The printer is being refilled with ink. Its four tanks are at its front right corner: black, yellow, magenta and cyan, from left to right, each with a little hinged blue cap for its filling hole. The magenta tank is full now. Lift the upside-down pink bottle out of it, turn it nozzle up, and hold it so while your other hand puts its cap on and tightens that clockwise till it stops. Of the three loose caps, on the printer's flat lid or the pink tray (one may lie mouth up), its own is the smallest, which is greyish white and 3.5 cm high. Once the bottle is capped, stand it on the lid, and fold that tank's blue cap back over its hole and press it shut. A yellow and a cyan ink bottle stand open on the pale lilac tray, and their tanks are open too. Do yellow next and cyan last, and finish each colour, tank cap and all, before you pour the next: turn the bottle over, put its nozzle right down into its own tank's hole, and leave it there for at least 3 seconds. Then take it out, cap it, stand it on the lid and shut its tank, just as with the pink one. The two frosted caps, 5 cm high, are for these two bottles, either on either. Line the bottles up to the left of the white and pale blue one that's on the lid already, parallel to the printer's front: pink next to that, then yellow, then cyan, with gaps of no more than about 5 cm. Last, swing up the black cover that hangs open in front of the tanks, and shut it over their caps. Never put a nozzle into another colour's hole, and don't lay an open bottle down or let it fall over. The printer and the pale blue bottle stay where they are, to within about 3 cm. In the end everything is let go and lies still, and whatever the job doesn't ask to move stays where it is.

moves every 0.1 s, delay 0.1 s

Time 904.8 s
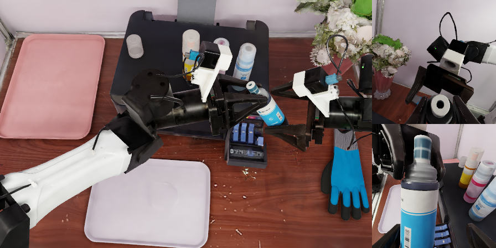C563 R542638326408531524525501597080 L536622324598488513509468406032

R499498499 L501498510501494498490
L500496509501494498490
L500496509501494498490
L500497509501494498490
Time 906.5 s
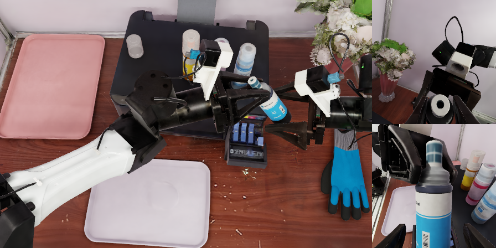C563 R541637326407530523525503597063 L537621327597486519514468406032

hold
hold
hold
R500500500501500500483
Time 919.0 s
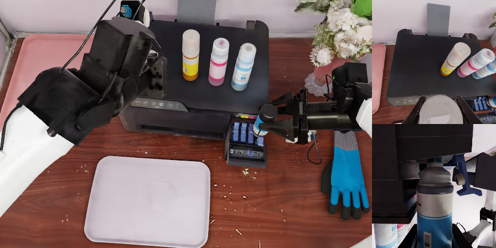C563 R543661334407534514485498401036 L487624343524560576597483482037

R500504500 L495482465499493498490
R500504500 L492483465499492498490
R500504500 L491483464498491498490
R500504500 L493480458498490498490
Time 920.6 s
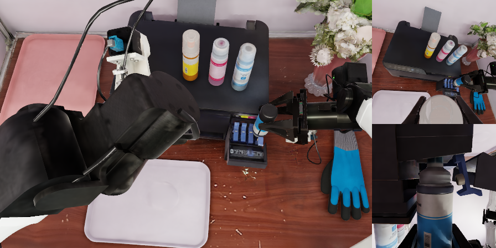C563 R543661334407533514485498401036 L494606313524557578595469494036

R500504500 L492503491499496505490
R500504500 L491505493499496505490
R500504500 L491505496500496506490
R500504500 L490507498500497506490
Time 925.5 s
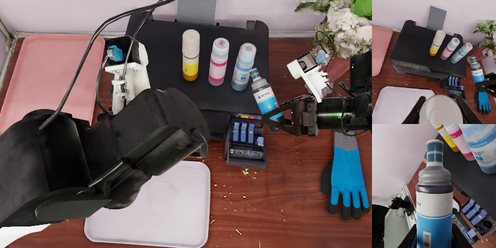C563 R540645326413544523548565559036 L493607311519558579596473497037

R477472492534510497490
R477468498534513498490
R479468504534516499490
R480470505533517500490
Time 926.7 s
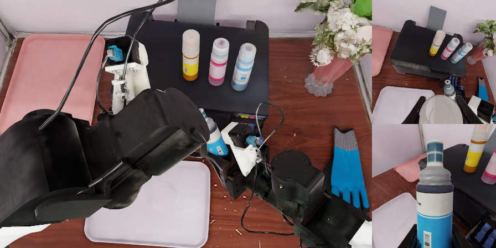C563 R513653313438528573576498565036 L493607311519558579596473497037

R491453506535522508490
R492452504534522509490
R493448502534522511490
R494447501533521513490
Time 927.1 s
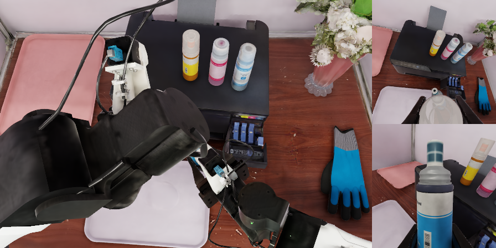C563 R505655312448514584581477554036 L493607311519558579596473497037

R502446502527516516490
R505446501524514517490
R507445499521512518490
R501452496519510516490
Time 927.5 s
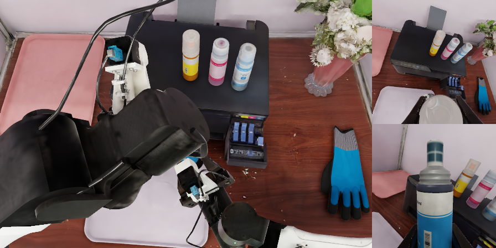C563 R502653312458497591586466538036 L493607311519558579596473497037

R501457496516508514490
R502449498514506516490
R502441499512504517490
R503443499510502517490
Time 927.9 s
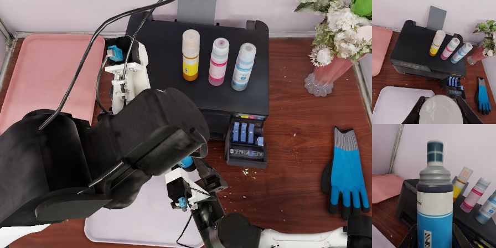C563 R500651311464488593587461529036 L493607311519558579596473497037

R503454498508501515490
R505463498506500513490
R504466498505499513490
R503468498505499513490
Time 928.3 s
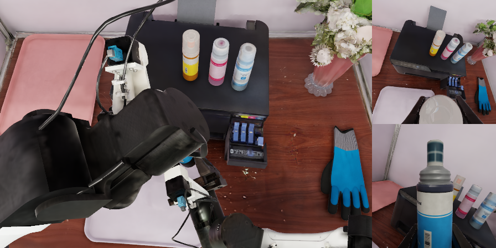C563 R500647311466485593589462526036 L493607311519558579596473497037

R503468498505499513490
R503471498504499512490
R503478498503498509490
R503485498502498506490
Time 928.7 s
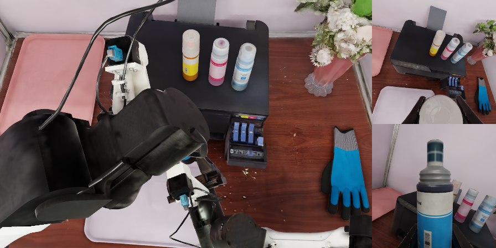C563 R500641311468479592592469525036 L493607311519558579596473497037

R501492499501498503490
R499498500
R498502500
R498503501
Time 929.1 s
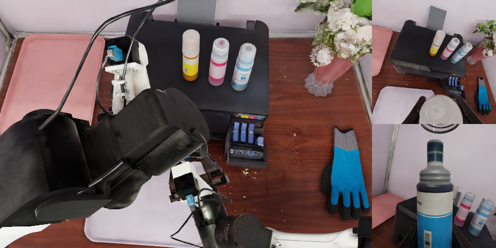C563 R501638311467477592592472526036 L493607311519558579596473497037

R499503501
R499503501
R500503501
R500503501
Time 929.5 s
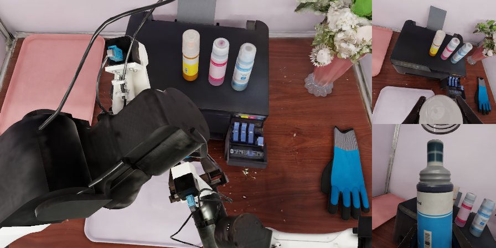C563 R500638311467477591592472526036 L493607311519558579596473497037

R500502501
hold
hold
hold
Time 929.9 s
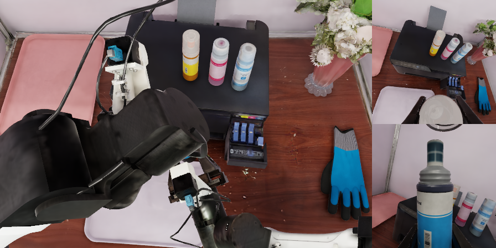C563 R500639311466478592592471527036 L493607311519558579596473497037

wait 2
L498510501499500499490
L497521501498500497490
L501532500498501497490
L507531502499500496490
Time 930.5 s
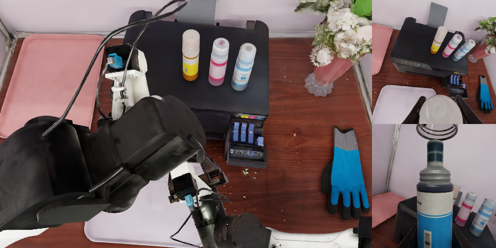C563 R500639311466478592592471527036 L491613310519560578596474497037

L511522504500500496490
L513520505
L512519504
R501498499 L507518502
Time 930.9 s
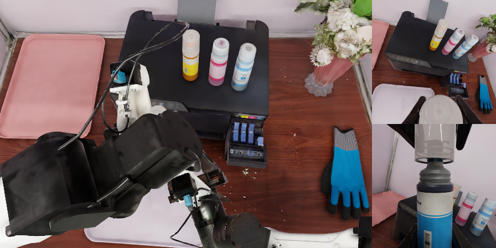C563 R500640311466478592592470527036 L494620310522559577595470497037

R501497499 L504513501
R501498500 L502508501
L500507502
L499505502
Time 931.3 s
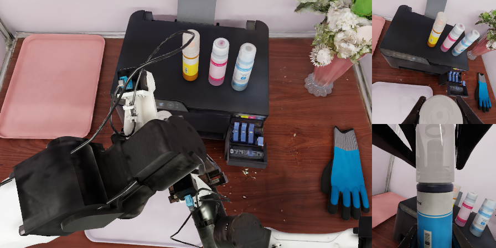C563 R500639311466478591592471527036 L495621310523560577595468497037

L499504502
L499504502
L498504502
L498504503
R500500500498493500490 L499503502504507502490
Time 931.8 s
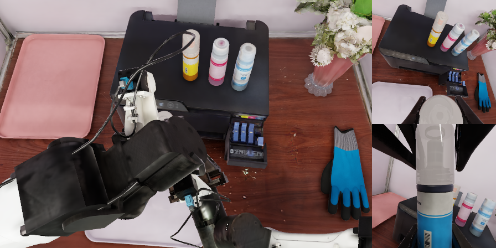C563 R500639311466478591592471527036 L495621310523560577595468497036

R499501499496486501490 L501502502506515502490
R498500498494479501490 L502501501508522502490
R498500498492477503490 L504500502508526503490
R496502497490475504490 L505501502508528504490
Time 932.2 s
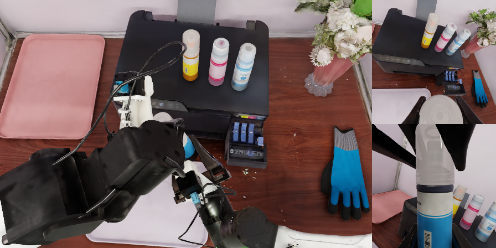C563 R500639311452482586586469541036 L495621310537553576592466480037

R495502496490474505490 L505502501509529505490
R495502495490475505506 L506506499509528505490
R496502494491478505500 L507509498508526504490
R496501493492480505500 L507510497507523504490
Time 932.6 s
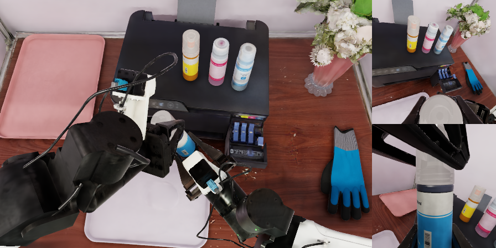C563 R499640311434490575574474562036 L496622310555547569584469455036

R497499493494486505500 L507509497504517504490
R497497493494484505500 L507507496505520505490
R497496492492480505500 L507506495507525505490
R496496491491475505500 L507505493509531504490
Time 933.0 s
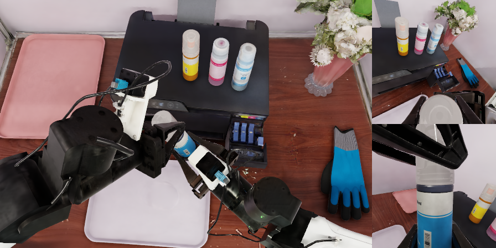C563 R499642312426494567566478572036 L497623311564544563576470443036

R495494489490472506500 L506503492511533504490
R493491488490471506500 L504499490512534504490
R493490486490470506500 L503496488513535504490
R493492486490469505500 L504496486513536503490
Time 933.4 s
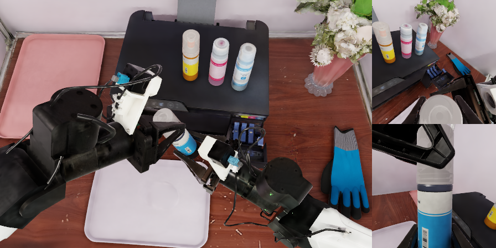C563 R499641311413496549549485586037 L497623312578540548560474424036

R492496486488469504500 L504497485514537503490
R492498487490476503500 L505498486511530503490
R493497486493482503500 L506496485508522502490
R494496485494487503500 L506495484507517501490
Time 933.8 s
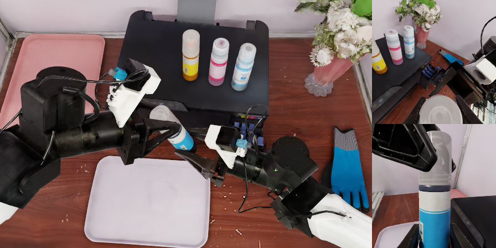C563 R499641312406498534534492594037 L496624312585539535545480413036

R494495486495489502500 L506495485506514501490
R494495488496490502500 L506495487505513500490
R495495490496491502500 L505495488504512500490
R495495491497493502500 L505495490504510499490
